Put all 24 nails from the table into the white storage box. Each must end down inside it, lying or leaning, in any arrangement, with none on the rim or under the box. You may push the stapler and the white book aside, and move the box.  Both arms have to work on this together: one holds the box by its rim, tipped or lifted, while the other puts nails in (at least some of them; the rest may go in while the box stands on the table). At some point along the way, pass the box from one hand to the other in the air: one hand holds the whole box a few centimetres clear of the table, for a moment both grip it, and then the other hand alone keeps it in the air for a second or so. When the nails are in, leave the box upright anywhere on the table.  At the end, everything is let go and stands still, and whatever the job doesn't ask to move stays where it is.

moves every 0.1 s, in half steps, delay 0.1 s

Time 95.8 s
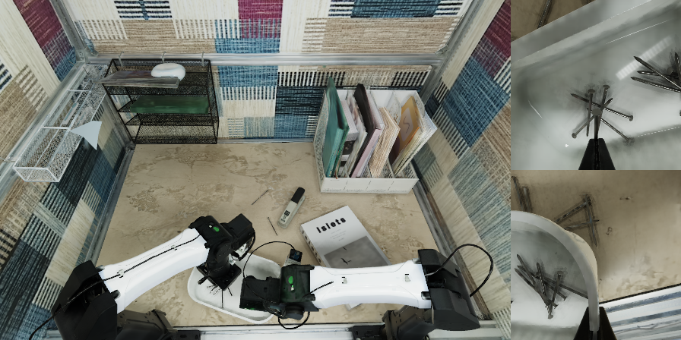C552 R517700301496596528594513468004 L479701312499600496576498435003

L497496515506490498512
L485478520504488499500
L468444533504456502500
L457414546504424502500
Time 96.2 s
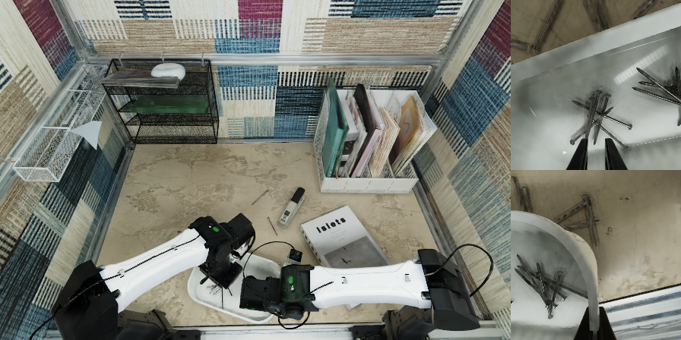C552 R517700301496596528594513468004 L479700314501600498580498440016

L444410552504398502500
L435424546501388504500
L425456541495382507500
L425476544492380506500
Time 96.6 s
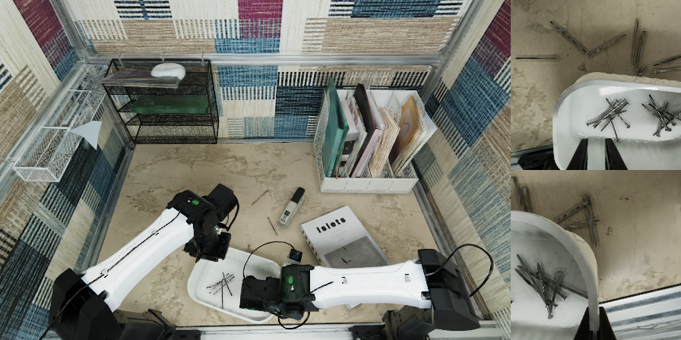C552 R517700301496596528594513468004 L473686324504600503599497484016

L429508548492380506500
L434528552494380505500
L444552549495380504500
L450568550500378503500
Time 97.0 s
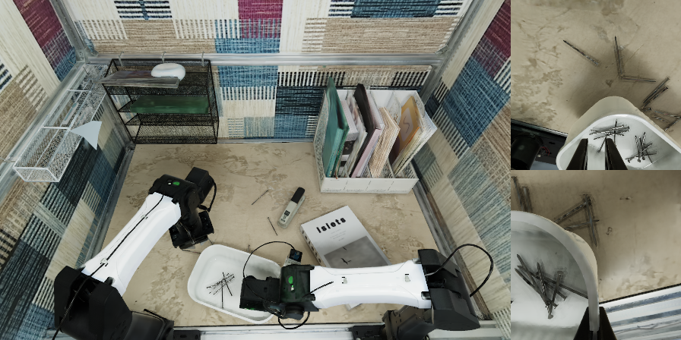C552 R517700301496596528594513468004 L462685332502600500590498544016

L456592547501376504500
L457608546501376504500
L465614543502396503500
L469614542504416505500
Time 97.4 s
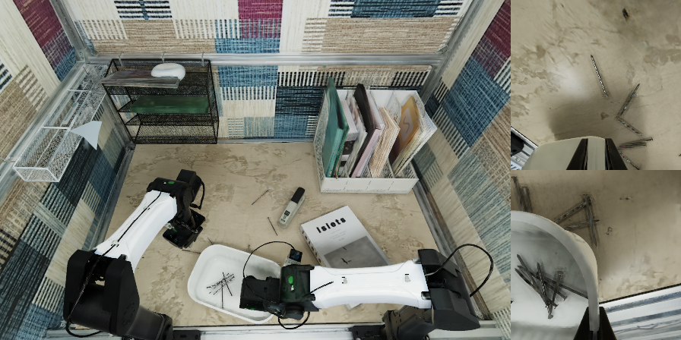C552 R517700301496596528594513468004 L455698338501600498549501587016

L479590532505448503500
L489568524508470504500
L491540515508486504500
L491526507504492505500
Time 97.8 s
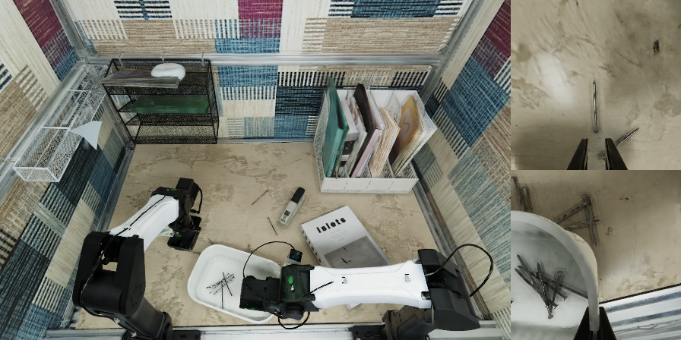C552 R517700301496596528594513468004 L453711342502600499525501597016

L491518502501494504500
L489518496498496504500
L489516493497498505500
L488516491497498505500
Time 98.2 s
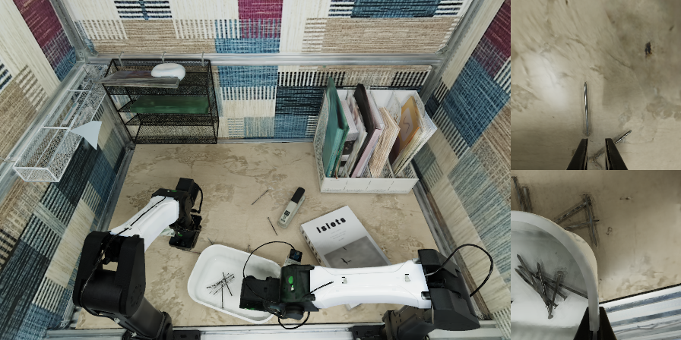C552 R517700301496596528594513468004 L453711344502600502523498597016

L490514490495498507500
L489510493497498505500
L490504497
L493502498
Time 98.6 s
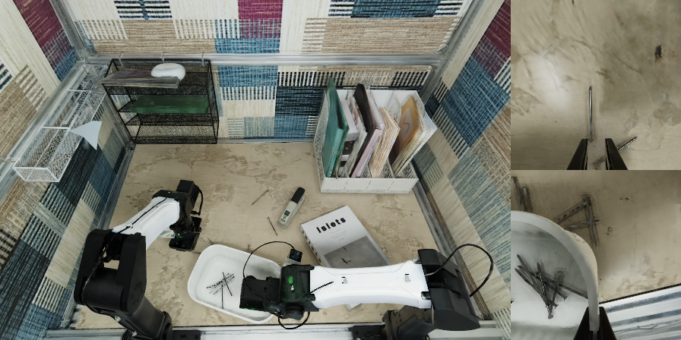C552 R517700301496596528594513468004 L453713343501600500522500598016

L496500498
hold
hold
hold
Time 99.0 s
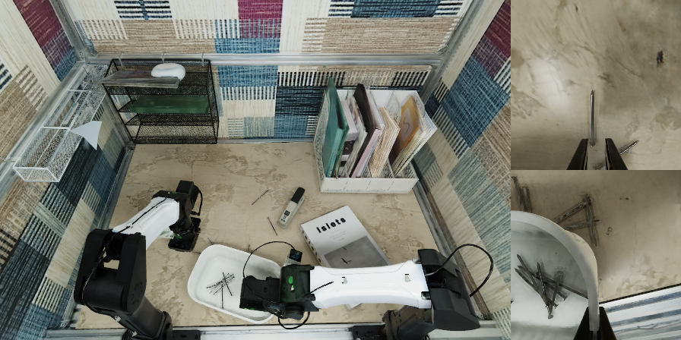C552 R517700301496596528594513468004 L452713343500600500522500598016

hold
L499518498500498500500
L496536495
L496542495
L498538501
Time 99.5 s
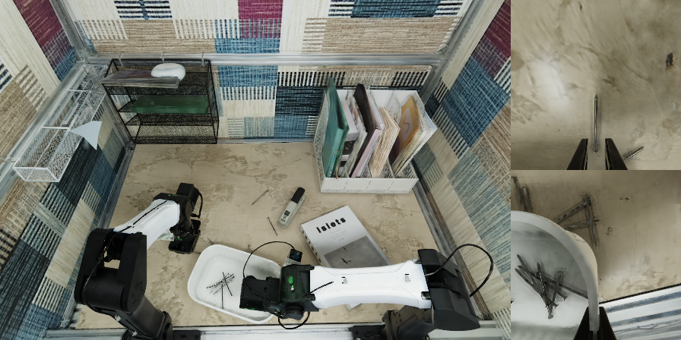C552 R517700301496596528594513468004 L451716341499600499521501598016

L500528510
L500522513506498498500
L500520510
L501520507
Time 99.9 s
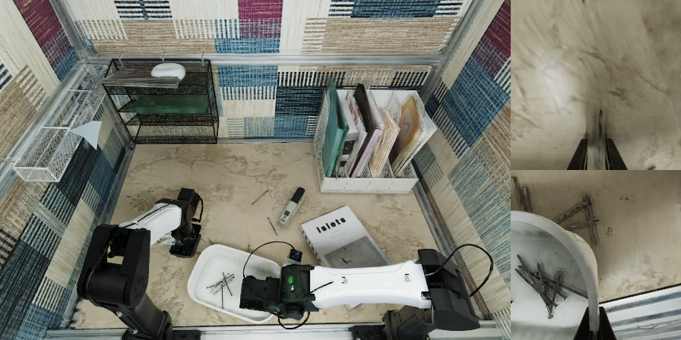C552 R517700301496596528594513468004 L451721341499600499521501598016

L501516507502498499483
L501518504500498500483
L499518498498498501495
L500520497
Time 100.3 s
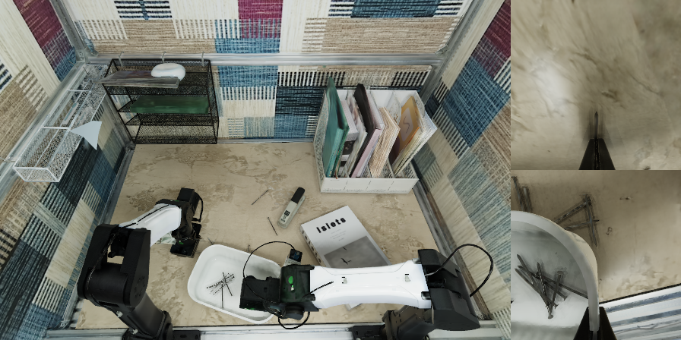C552 R517700301496596528594513468004 L451721342500600501520499598002

L499488496
L499456496
L500418497
L501382502
L501408502
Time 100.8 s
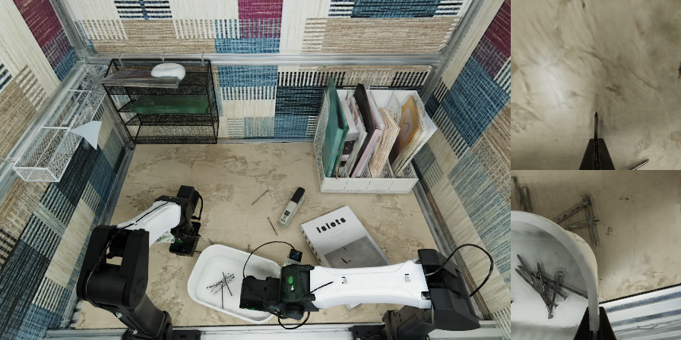C552 R517700301496596528594513468004 L451716342499600500519501598002

L498454491
L498492478493502501498
L500500484493502501498
L500500490
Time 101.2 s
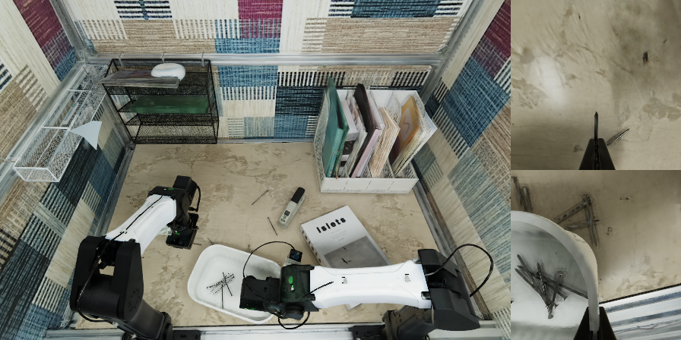C552 R517700301496596528594513468004 L451708343499600502519498598002

L501500492
L501500494
L501500494
L501500494
L502500496
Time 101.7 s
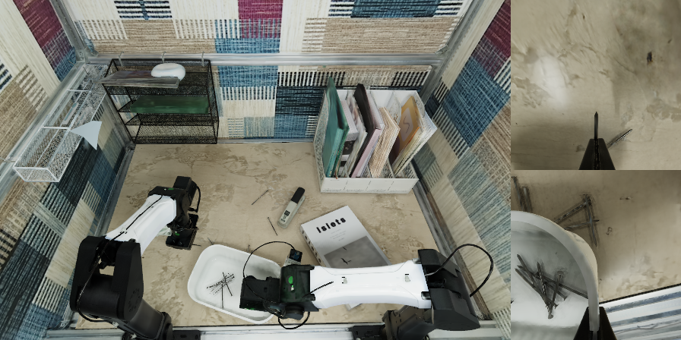C552 R517700301496596528594513468004 L451708343499600501519500598002

hold
hold
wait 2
L497478505
L492456509502504499498
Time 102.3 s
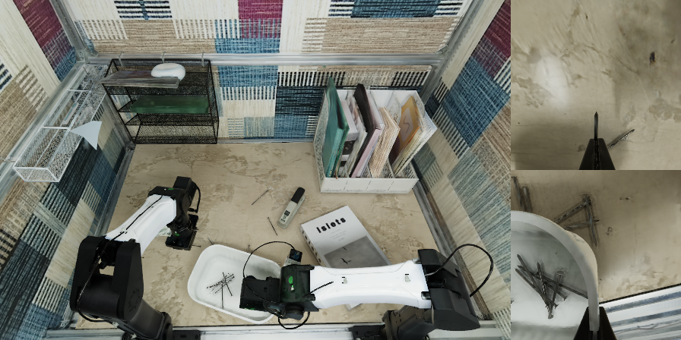C552 R517700301496596528594513468004 L451708342499600500519500598002

L486408518504520499498
L481368528509534498498
L501370502510546497498
L526390465509554498498
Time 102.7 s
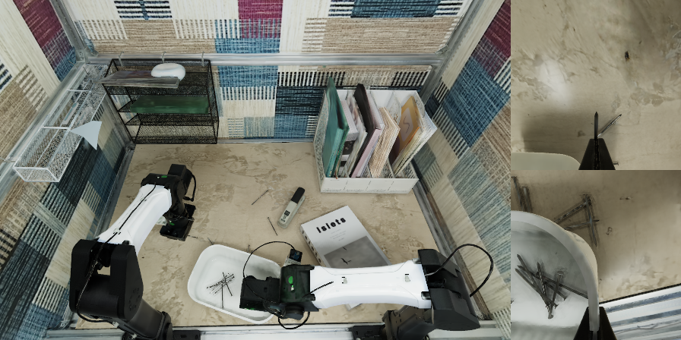C552 R517700301496596528594513468004 L450695346499600503528497596002

L566436410504568499498
L601462385506578498498
L616482376509582495498
L615492374511578494498
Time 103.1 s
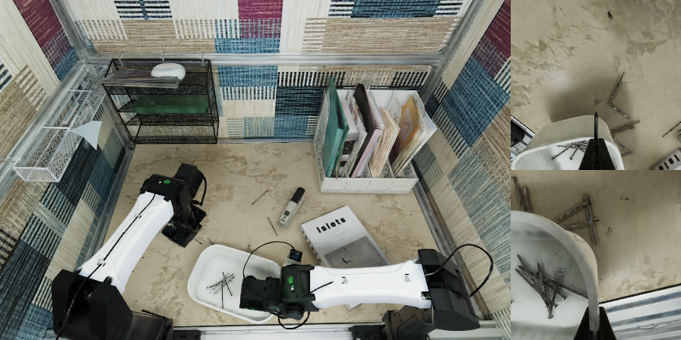C552 R517700301496596528594513468004 L458685337502600507556493583002

L599518399511564491498
L585540420511552491498
L556574458509532493498
L541590488511518491498
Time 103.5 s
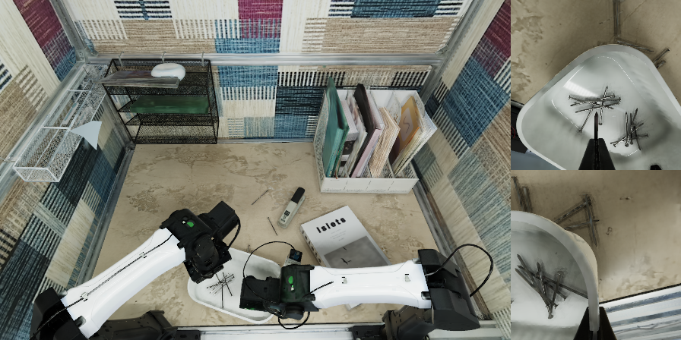C552 R517700301496596528594513468004 L476690313506600505587492548002

L530574509514506489498
L529550521514500486498
L531518527516498485516
L527504525513498487516
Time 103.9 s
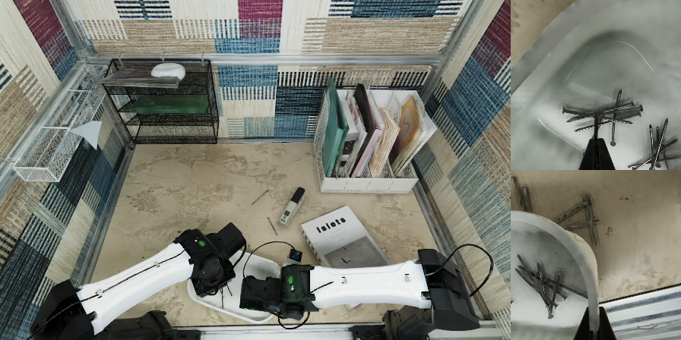C552 R517700301496596528594513468004 L477703310506600505590492543003

L516480533510498490512
L505462542507496492500
L492420570499494493500
L483384592492490493500
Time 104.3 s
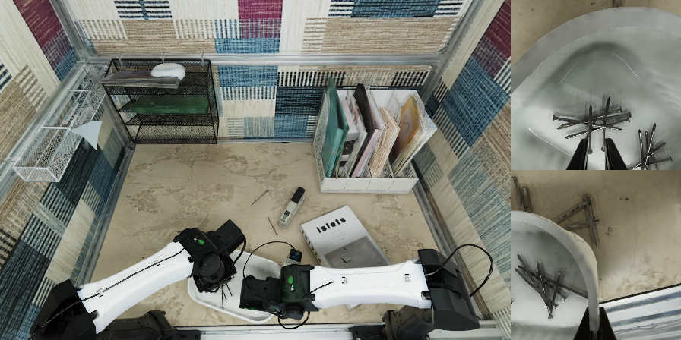C552 R517700301496596528594513468004 L478701314508599508589489545016

L473380608483490495500
L465396604475494497500
L460462585470496498500
L464516571469498496500
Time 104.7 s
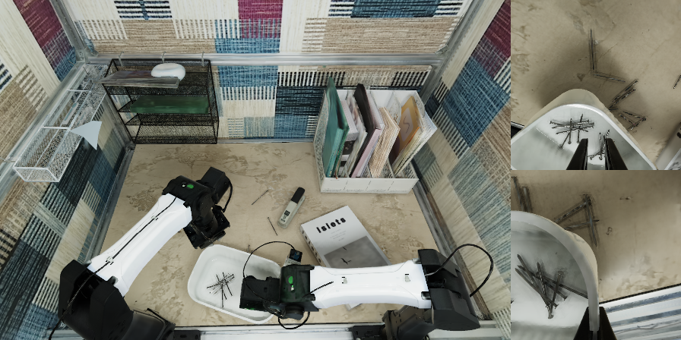C552 R517700301496596528594513468004 L473683336509599504583490555016

L476584544469496493500
L490624539473494491500
L500632533484494490500
L508628532494494489500
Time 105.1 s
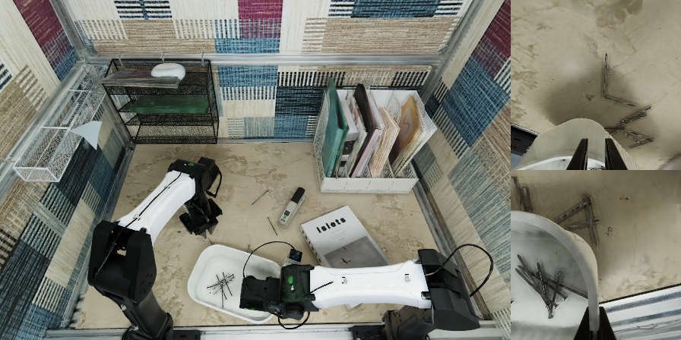C552 R517700301496596528594513468004 L467697343507599485580503560016

L513590533504496489500
L514560534511498489500
L513530530513498490500
L510514523509498493500
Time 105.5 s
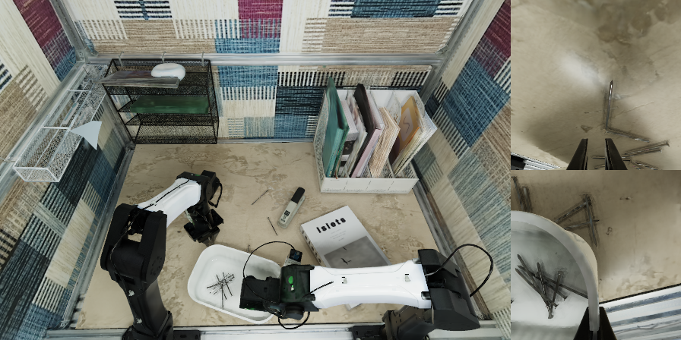C552 R517700301496596528594513468004 L467712344509598481579504561016

L508506517507498492500
L507504512503498495500
L506504508503498495500
L506502508
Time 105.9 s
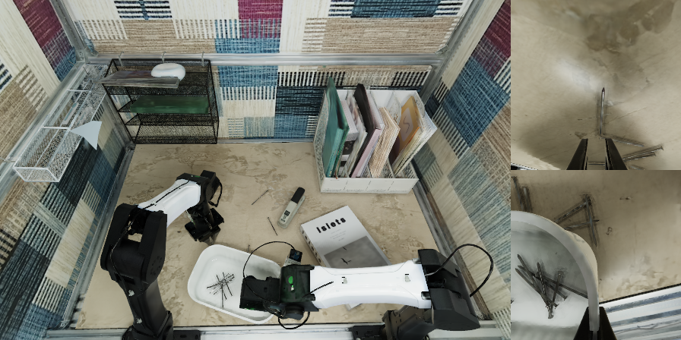C552 R517700301496596528594513468004 L467713346510598484579502561016

L505502506
L504502505
hold
hold
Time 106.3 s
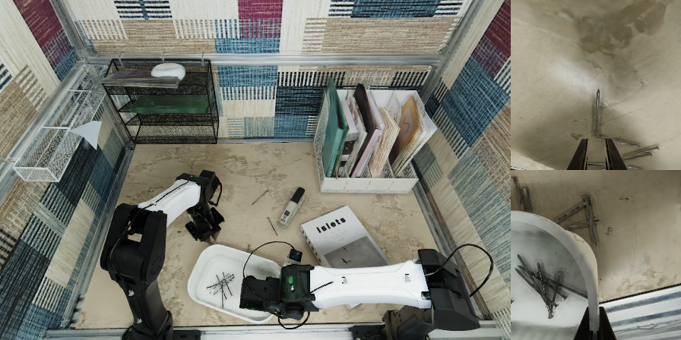C552 R517700301496596528594513468004 L468713347512598485579500561016

hold
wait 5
L502518496
L505538496
L505544496
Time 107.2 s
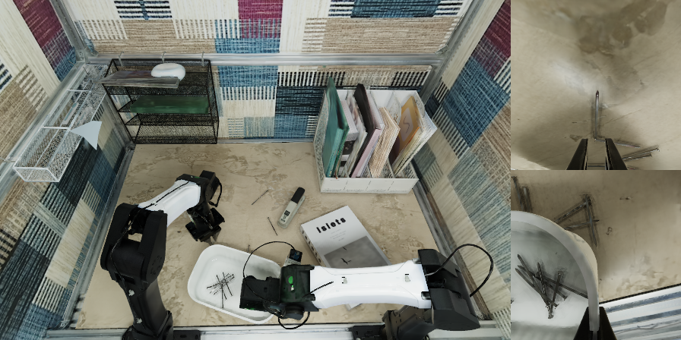C552 R517700301496596528594513468004 L468714346512598485579500561016

L505538503
L506524511
L507518512
L507516509
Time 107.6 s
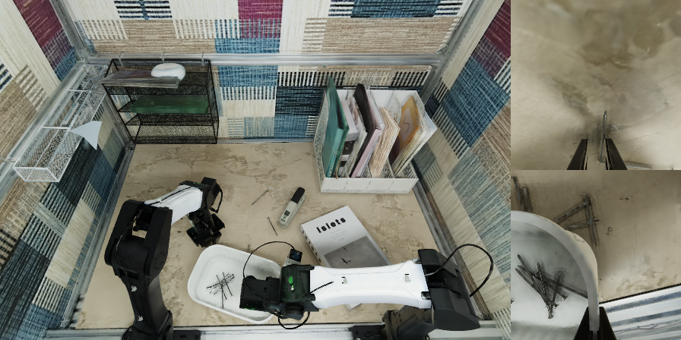C552 R517700301496596528594513468004 L468720345512598484579501561016

L505516506
L504518505500500500483
L504518505500500500483
L502518499498502501495
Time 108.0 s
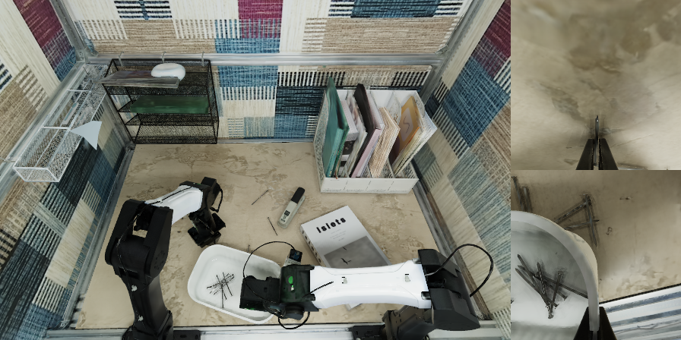C552 R517700301496596528594513468004 L469721346514598485579499561004

L502520499
L502488499
L502456499
L502418499
L501384502
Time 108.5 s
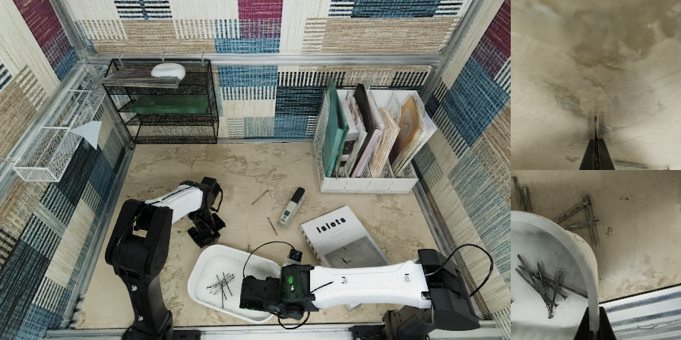C552 R517700301496596528594513468004 L469719346513598483579500561002

L501406502
L499442493
L497476487
L499486488
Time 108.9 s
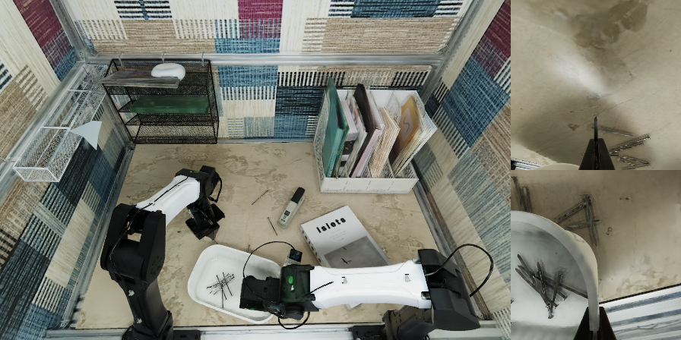C552 R517700301496596528594513468004 L469709348513598484579499561002

L499488493
L501488494
L501488494
L501488494
L499488496
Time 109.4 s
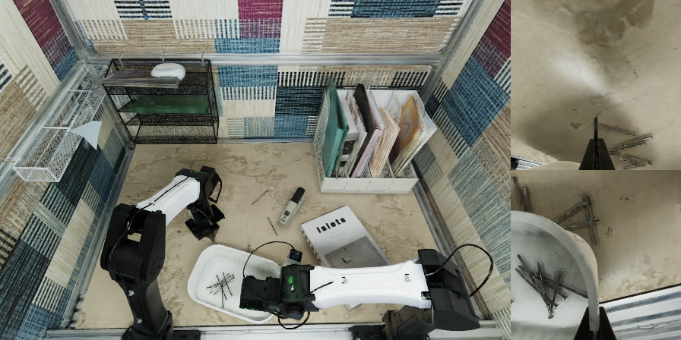C552 R517700301496596528594513468004 L469709347513598483579500561002

L499488498
L498490501
L500492503
L500496503
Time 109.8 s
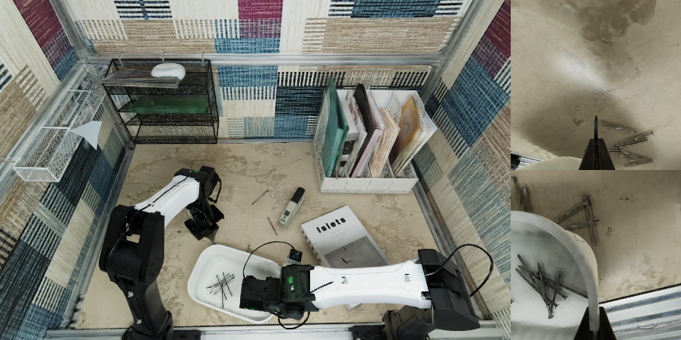C552 R517700301496596528594513468004 L469708346513598483579500561002

hold
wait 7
L499478511
L495456519
L488414537
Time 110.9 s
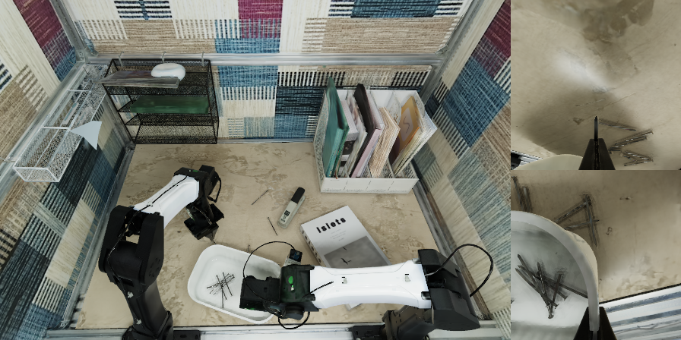C552 R517700301496596528594513468004 L469706347513598484579499561002

L484386541
L487394506494502502498
L495424458488506504498
L517474382490524510498
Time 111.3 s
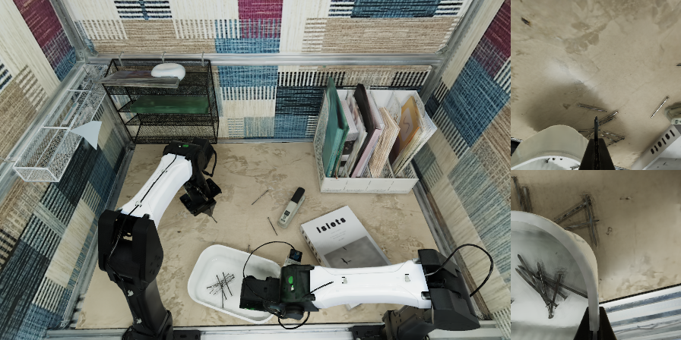C552 R517700301496596528594513468004 L468687356515599493579492561002

L536488345506538511498
L551494325523554507498
L553496341537558502498
L547526382537548499498
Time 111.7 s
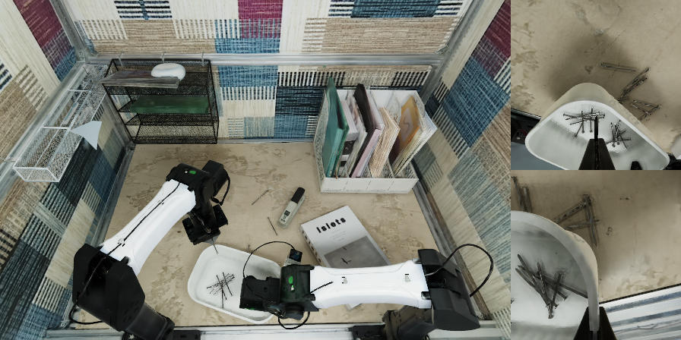C552 R517700301496596528594513468004 L474683329509599493591494540002

L542554411533538497498
L529592459523522497498
L521612494519512498498
L518596519515502496498
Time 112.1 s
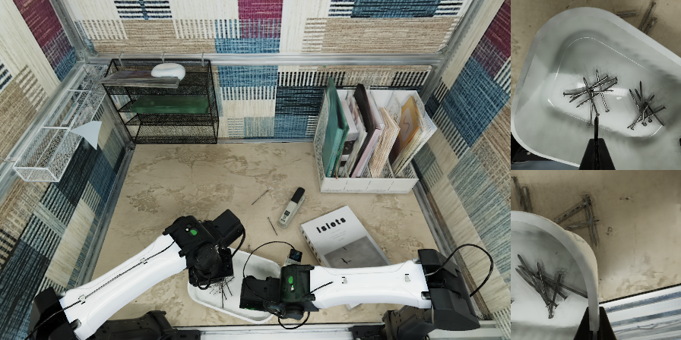C552 R517700301496596528594513468004 L478691310509600504598491515002

L521570527513500494498
L525534529511500491518
L520522522508500494518
L519498521505500496514
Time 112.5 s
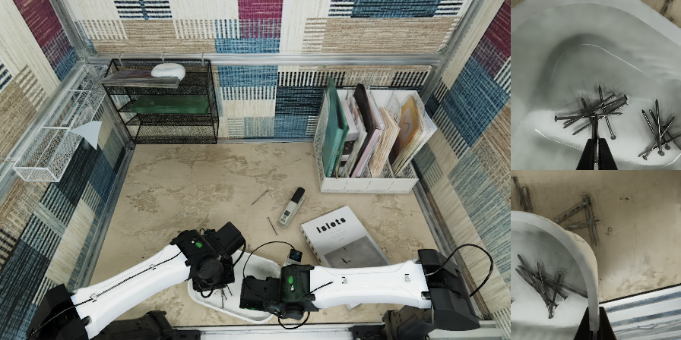C552 R517700301496596528594513468004 L479700311510599508598489514011

L519480524
L532440541508498504500
L546404558513498507500
L563412583519498511500
